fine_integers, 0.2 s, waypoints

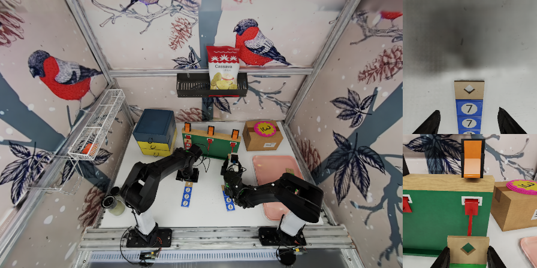R 331 -96 160, 98 -15 -10, -15 -99 -1, 42. L 263 133 54, -1 0 -100, -14 -99 0, 60. Camera -116 61 899, 64 0 -77, -1 -100 -1
33137,-9621,15998,22575,-1790,20337,4170,26255,13331,5406,31320,-2203,-99,5966

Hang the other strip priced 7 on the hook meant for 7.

33541,-9528,15662,22560,-1805,20168,3626,26264,13325,5406,31323,-2203,-107,6006
